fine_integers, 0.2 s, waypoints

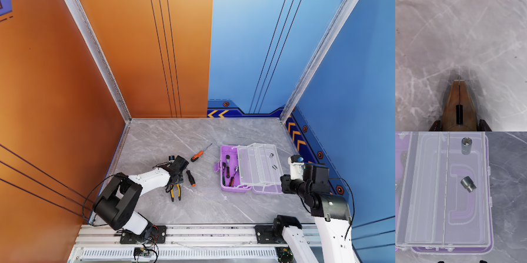R 175 -322 213, 65 -4 -76, -7 -100 0, 27. L 268 191 19, 39 8 -92, 16 -99 -2, 29. Camera -126 57 880, 65 0 -76, 0 -100 0
17465,-32162,21275,29263,-1044,10754,2676,26812,19062,1873,-30196,-2295,-6161,2890

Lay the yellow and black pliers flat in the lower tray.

17464,-32162,21276,29265,-1045,10750,2653,27581,17051,8128,-30512,-2459,-6563,0
